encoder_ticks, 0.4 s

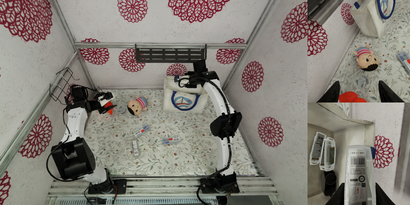R joints 11 131 142 -58 -8 -80, 570 -161 272, 67 27 -69, 72 0 70, 43. L joints 18 88 75 -36 53 75, 399 296 267, 63 -64 -45, -77 -42 -47, 58. Camera -128 59 886, 64 -1 -77, -1 -100 0
2177,3535,3664,1390,1957,1133,43,2252,3051,2898,1636,2654,2900,58

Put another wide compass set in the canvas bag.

2139,3641,3701,1398,1862,1179,0,2252,3051,2898,1636,2654,2900,58
